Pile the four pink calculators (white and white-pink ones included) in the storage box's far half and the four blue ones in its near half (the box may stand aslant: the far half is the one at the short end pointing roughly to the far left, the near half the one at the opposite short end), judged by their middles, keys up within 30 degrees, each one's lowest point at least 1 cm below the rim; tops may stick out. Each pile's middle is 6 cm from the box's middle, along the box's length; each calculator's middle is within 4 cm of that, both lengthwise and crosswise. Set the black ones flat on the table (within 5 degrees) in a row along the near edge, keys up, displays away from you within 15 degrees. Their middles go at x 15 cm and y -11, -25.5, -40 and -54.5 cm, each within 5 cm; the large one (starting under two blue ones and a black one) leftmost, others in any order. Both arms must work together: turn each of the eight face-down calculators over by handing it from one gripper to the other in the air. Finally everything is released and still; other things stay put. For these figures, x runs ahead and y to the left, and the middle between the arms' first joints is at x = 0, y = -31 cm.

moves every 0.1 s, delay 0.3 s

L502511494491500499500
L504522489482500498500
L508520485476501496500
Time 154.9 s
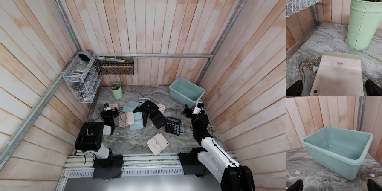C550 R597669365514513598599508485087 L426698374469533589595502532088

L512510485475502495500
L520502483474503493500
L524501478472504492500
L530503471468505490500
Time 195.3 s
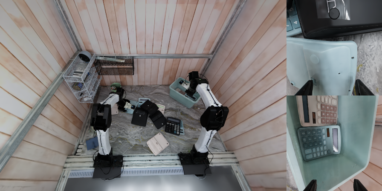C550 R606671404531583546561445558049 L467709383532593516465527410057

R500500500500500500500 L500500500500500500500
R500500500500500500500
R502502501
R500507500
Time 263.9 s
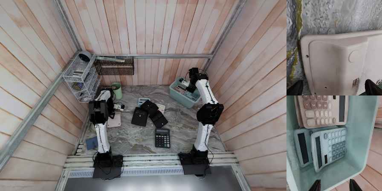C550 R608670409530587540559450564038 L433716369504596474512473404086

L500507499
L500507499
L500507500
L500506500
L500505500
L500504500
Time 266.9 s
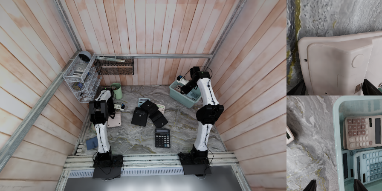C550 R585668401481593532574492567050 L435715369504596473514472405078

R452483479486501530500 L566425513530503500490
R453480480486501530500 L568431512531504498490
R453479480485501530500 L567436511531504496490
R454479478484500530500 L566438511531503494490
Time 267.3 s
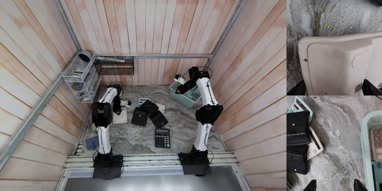C550 R572665397457587524573518566050 L451701373501599489509489401078

R455477479484500530500 L566435512532503492490
R456477479483499529500 L567431514533503489490
R457477479482499529500 L568427515534503487490
R458477479480498528500 L568423517534503484490
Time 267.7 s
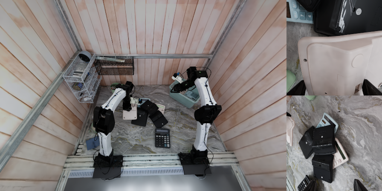C550 R559659393436575517566543562050 L474687375504599513499513401078

R460477479480498527500 L568418518535502482490
R463477480481497525500 L561418516532502482490
R466481481482496523500 L554420512529502482490
R473484483486497518500 L538428509524501484490
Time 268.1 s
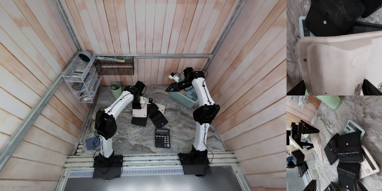C550 R547653388419559507552566554050 L496678376514594533492534406078

R479488486489497514500 L525438507519499487490
R488489489493498509500 L513446506516498489490
R494485491497498507500 L508448506514497490490
R497487492499499505500 L507451505513498491490
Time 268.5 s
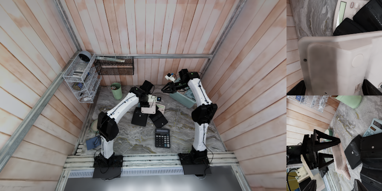C550 R537651384410544496538582543050 L511669378524586546491549413078

R499488492499499504500 L506451505513498491490
R499489493499499504500 L506452504513498491490
R499489492500499504500 L506453504513498491490
R499490493500499503500 L505456503512498492490
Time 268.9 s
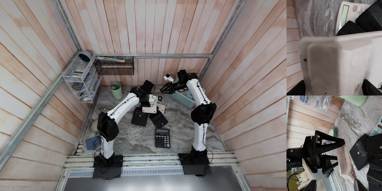C550 R534650383409540494534585541050 L512668378525584547491551414078

R500492493 L503464502509499493490
R500494495 L502480502505499496490
R501496496 L500497502
R501499497 L500509501
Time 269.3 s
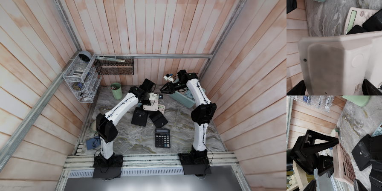C550 R534649382408538493532586540050 L514659379529579555495558419078

R500501499 L500510501
R500503500 L500510501
R500502501 L501510500
R500502501 L500510500
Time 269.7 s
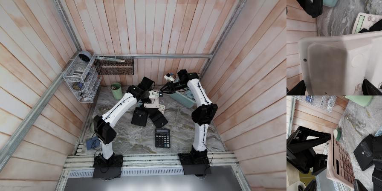C550 R534647381407537493531586540050 L514653379531575558498562422078

L500510501
L500509500
L500508500
L500505500
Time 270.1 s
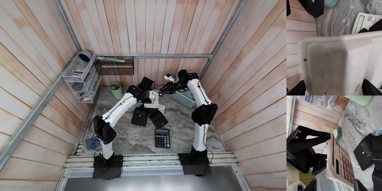C550 R534647381407537493531586540050 L514653379531575558498562422078

L499503499
L499502499
L499502499
hold
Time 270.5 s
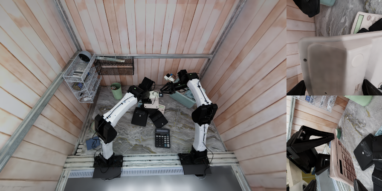C550 R534647381407537493531586540050 L514655380530576558497561421078

hold
hold
hold
hold
R495502506502502500500
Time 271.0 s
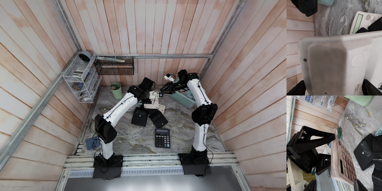C550 R534647381407537493531586540050 L514656379530576557497561421078

R489502512504503501500
R481506508503503501500
R475506504503502501500
R477506498501501500500
R480505497501500499500
R489503499
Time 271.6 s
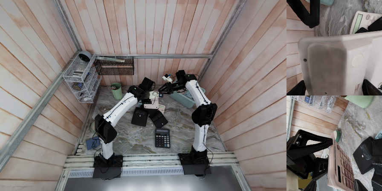C550 R530650382407536493530586541050 L514656379530577557497561420078

R496502500
hold
R502498501
R502498501
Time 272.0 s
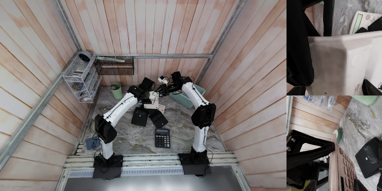C550 R523653380407536491529586542050 L514656379530577557497560420078

R502498500
R501499500
hold
hold
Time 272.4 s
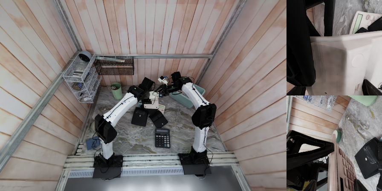C550 R523653380407536492530586542050 L514656379530577557497560420078

hold
hold
hold
hold
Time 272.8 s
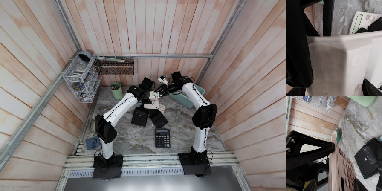C550 R523652380407537494531585542050 L514656379530577557497560420078

R500500500499500500460
R500500500499500500460
R500500500499500500468
R500500500499500500486
R500500500499500500487
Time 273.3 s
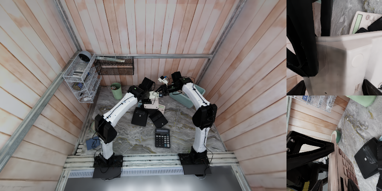C550 R523652380407537494531585542024 L514656379530577557497560420078

R500500500499500500487
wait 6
L498499497500500501514
L495498495499499501510
R502499501503499500490 L489495487495496502509
